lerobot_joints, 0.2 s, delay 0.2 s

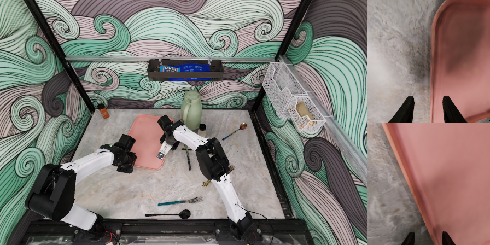R joints 37 136 113 -49 -1 -115, 426 21 34, 25 20 -95, 42 86 30, 39. L joints -19 90 51 -36 -2 -99, 295 207 41, 26 -5 -97, 95 -17 26, 39. Camera -116 -58 877, 65 -1 -76, -1 -100 1
{"right_j1.pos": 37.3, "right_j2.pos": 135.9, "right_j3.pos": 113.0, "right_j4.pos": -48.5, "right_j5.pos": -0.8, "right_j6.pos": -115.5, "right_grip.pos": 42, "left_j1.pos": -19.1, "left_j2.pos": 90.2, "left_j3.pos": 51.0, "left_j4.pos": -36.2, "left_j5.pos": -2.3, "left_j6.pos": -98.9, "left_grip.pos": 42}

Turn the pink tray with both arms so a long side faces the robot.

{"right_j1.pos": 37.2, "right_j2.pos": 137.3, "right_j3.pos": 111.9, "right_j4.pos": -44.2, "right_j5.pos": -0.6, "right_j6.pos": -115.1, "right_grip.pos": 42, "left_j1.pos": -18.8, "left_j2.pos": 93.8, "left_j3.pos": 49.2, "left_j4.pos": -30.0, "left_j5.pos": -2.2, "left_j6.pos": -98.2, "left_grip.pos": 42}
